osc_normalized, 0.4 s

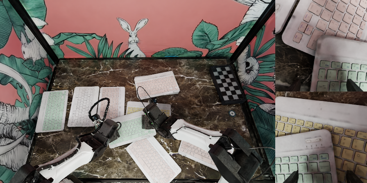R 320 -13 33, 42 28 -86, 14 -96 -24, 66. L 255 192 26, 49 0 -87, 41 -88 23, 66. Camera 38 31 865, 48 2 -88, 0 -100 -2

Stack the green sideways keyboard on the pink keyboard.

[-0.037, 0.103, -0.001, 0.016, 0.009, 0.015, -0.44, 0.047, -0.097, 0.027, -0.046, -0.030, -0.019, -0.44]
